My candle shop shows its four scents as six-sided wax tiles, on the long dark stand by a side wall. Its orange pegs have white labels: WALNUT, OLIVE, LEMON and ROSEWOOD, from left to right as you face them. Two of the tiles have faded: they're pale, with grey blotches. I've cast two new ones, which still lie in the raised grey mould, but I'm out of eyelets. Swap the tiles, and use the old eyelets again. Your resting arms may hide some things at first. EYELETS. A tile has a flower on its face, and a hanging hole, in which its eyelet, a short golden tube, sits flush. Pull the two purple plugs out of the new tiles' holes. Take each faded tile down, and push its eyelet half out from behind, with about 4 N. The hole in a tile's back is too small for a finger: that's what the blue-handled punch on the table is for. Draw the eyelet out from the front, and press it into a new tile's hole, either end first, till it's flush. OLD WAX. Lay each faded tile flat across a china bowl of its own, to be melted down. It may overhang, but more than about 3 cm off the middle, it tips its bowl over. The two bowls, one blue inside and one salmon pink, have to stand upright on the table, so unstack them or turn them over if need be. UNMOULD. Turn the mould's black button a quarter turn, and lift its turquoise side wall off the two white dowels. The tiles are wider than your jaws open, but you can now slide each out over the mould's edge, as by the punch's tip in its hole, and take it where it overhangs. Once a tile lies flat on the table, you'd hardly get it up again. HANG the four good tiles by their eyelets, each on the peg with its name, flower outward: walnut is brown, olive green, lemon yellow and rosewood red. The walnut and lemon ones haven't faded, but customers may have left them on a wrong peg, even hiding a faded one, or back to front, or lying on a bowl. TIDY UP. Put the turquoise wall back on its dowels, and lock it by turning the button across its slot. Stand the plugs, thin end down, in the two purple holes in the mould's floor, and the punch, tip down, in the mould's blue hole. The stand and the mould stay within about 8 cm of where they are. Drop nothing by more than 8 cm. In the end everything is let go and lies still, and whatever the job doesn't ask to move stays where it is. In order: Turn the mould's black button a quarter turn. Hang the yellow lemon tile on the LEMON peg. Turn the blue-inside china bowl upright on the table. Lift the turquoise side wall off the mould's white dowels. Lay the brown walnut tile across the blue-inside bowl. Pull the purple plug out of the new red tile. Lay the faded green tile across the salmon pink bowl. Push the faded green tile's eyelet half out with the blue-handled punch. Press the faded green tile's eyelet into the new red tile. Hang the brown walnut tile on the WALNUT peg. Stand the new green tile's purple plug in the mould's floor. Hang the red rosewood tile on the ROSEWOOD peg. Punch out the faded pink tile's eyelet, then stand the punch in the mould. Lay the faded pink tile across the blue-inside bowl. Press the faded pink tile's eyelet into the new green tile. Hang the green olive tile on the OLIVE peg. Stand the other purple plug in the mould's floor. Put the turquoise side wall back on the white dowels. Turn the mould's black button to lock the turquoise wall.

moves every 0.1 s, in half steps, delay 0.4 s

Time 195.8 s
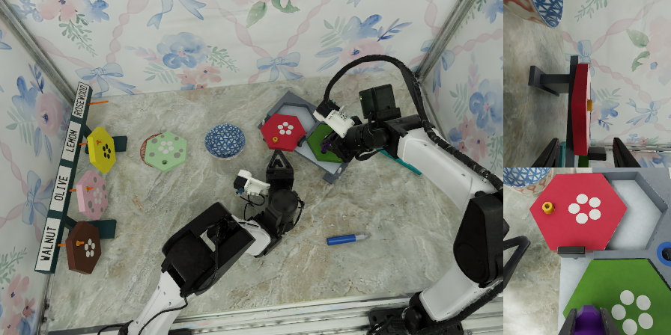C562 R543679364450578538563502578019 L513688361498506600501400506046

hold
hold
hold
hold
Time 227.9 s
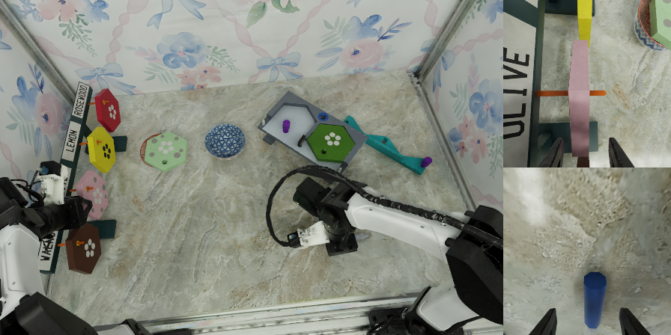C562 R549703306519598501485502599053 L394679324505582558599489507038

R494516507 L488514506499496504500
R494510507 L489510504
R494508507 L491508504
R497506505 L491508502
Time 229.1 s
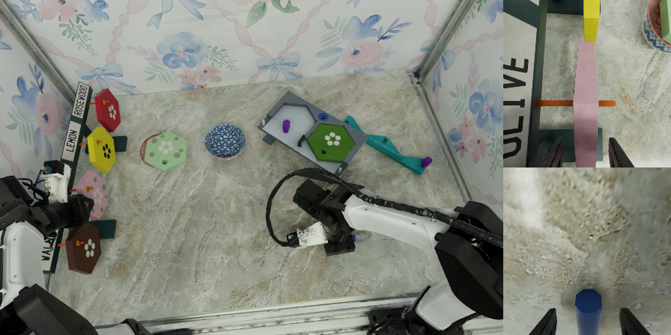C562 R549708307518598502486501599053 L393683326503582558599491508038

R500500500500500500460 L500500500498500500462
R500500500500500500460 L500500500498500500462
R500500500500500500466 L500500500500500500484
R500500500500500500482 L500498500500500500487
R500500500500500500482 L500498500500500500487
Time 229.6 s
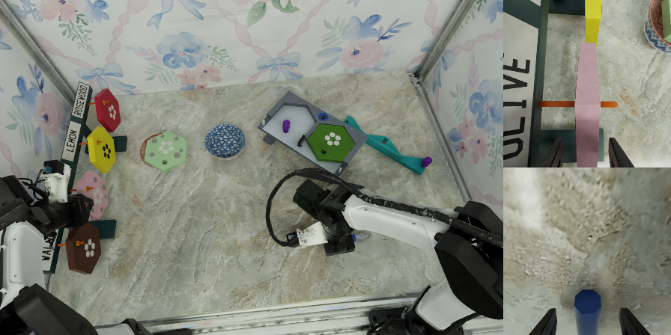C562 R549708307518598502486501599043 L393683326502582557599491508028

R500500500500500500483 L500498500500500500487
hold
hold
hold
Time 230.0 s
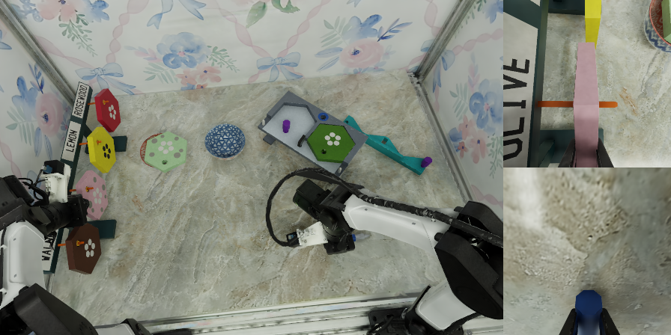C562 R549708307518598502486501599018 L393683326502582557599491508015

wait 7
L503494497
L505490495
L513490495
L521490497
L530488497
L533488498
L544488498
L548488499
L556488499
L556488499
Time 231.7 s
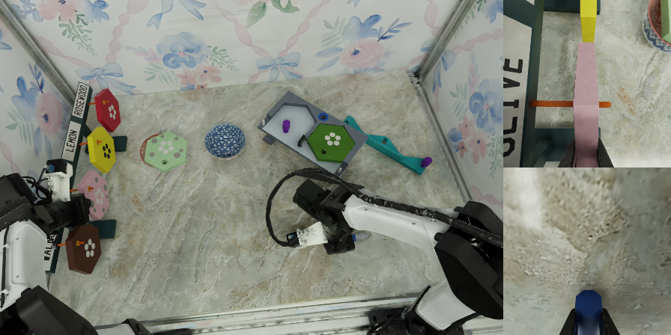C562 R549708307518598502486501599018 L395682326502583556599492509015

L552472504510506509490
L547454509519512517490
L547438511529522525490
L545430510534528530490
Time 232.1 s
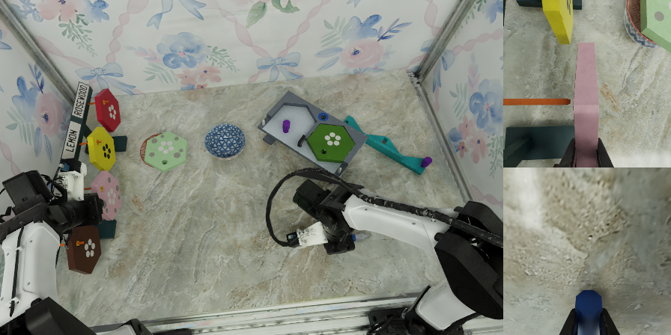C562 R549708307518598502486501599018 L403683326504584554599490507015

L544432514537534535490
L543434518538538538490
L544440521538540540490
L544444523540540540490
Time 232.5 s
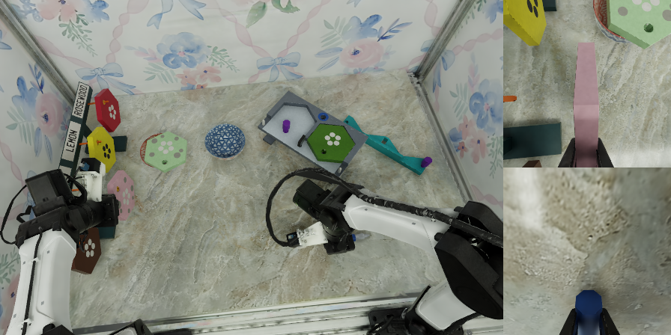C562 R549708307518598502486501599018 L413680325505583556600495499015

L544446523542540541490
L544446524544540541490
L543446526546540541490
L543446528546540541490
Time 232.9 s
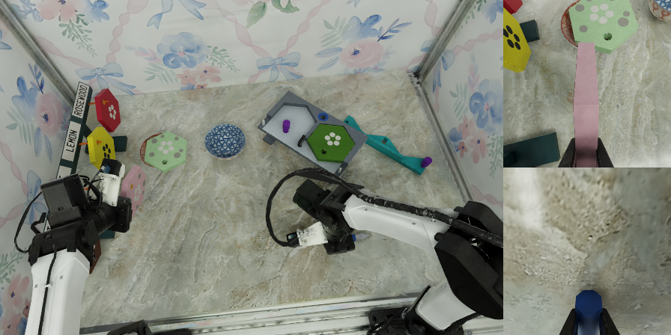C562 R549708307518598502486501599018 L423674324505577563598510480015

L545446527548540540490
L545444527548540540490
L547442527549540538490
L549440530551540538490
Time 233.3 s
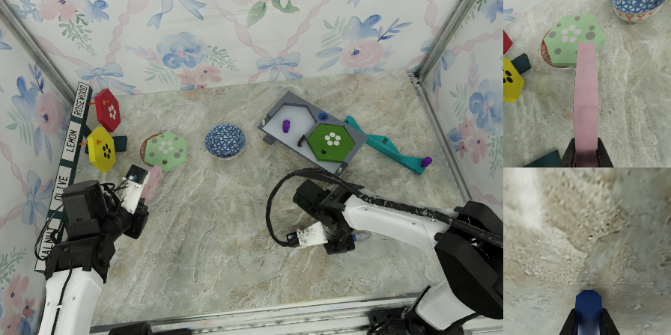C562 R549708307518598502486501599018 L432673324508571570588527462015

L549440528551540537490
L549440526551540537490
L549438526553540537490
L551436526553540535490
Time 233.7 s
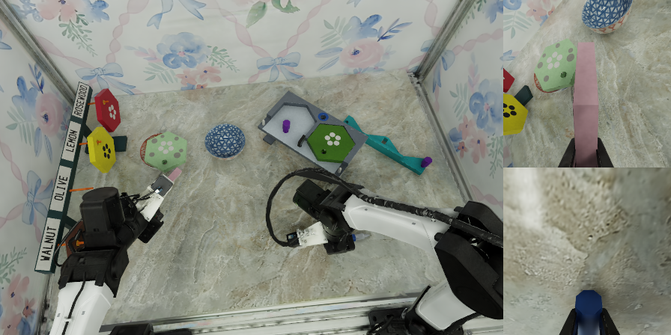C562 R549708307518598502486501599018 L441672325514564575573545448015

L554438525553540535490
L554438525554540533490
L556442523554540533490
L556446523554540531490
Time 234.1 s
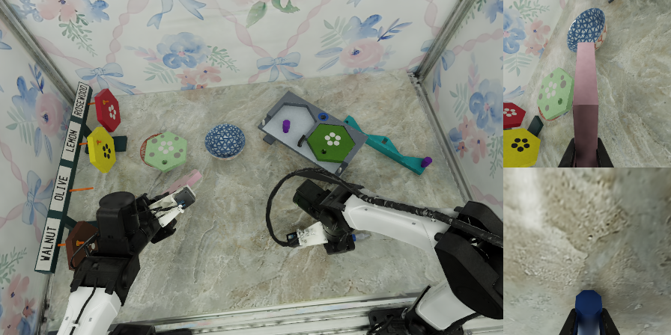C562 R549708307518598502486501599018 L449671325521558578552561440015

L558454524552540531490
L559458522550540530490
L557462521551540528490
L553462519548538523490
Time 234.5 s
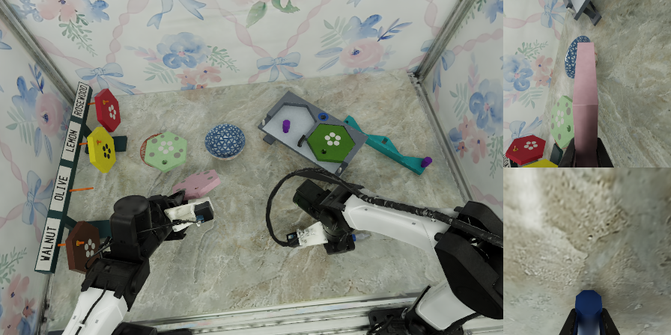C562 R549708307518598502486501599018 L458670326530552580528576441015

L547462519545532517490
L533454516541524510490
L531450515538520505490
L527450515536518504490
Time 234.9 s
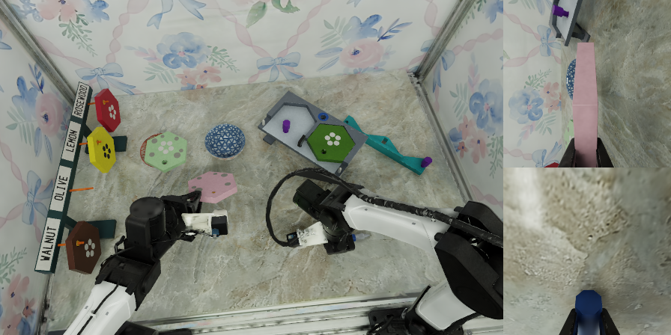C562 R549708307518598502486501599018 L467673326538549578503584446015

L530456513534520504490
L528462511532518503490
L528464511530518503490
L530462511531518501490
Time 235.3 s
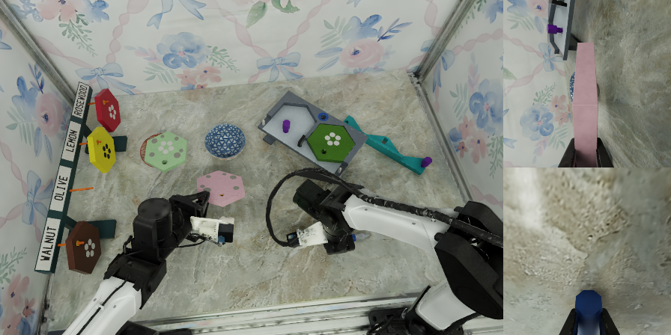C562 R549708307518598502486501599018 L471674327543546578490588453015

L526458512531516501490
L520456511527512498490
L516452510526510496490
L514452509524508493490
